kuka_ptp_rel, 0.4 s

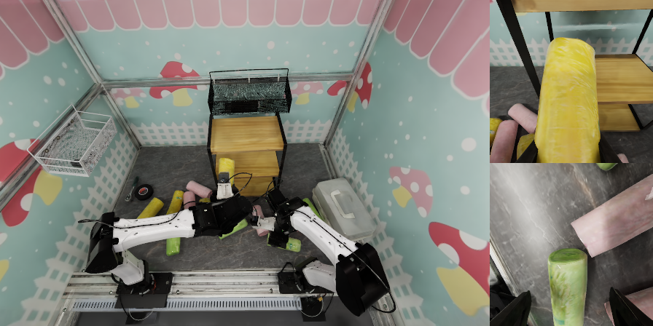R joints 27 68 44 -61 -6 -48, 157 -202 79, 2 13 -99, 97 -23 -1, 79. L joints -72 95 77 -29 -64 -43, 274 -14 252, 95 4 -32, 4 -100 -2, 43. Camera -143 -94 893, 64 1 -77, 0 -100 -2

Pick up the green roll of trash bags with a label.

R: PTP_REL {A1 1.45, A2 2.01, A3 -5.97, A4 7.87, A5 0.37, A6 2.33}
R: GRIP(79.6)
L: PTP_REL {A1 6.13, A2 1.82, A3 -2.78, A4 12.67, A5 4.26, A6 8.88}
L: GRIP(0.0)
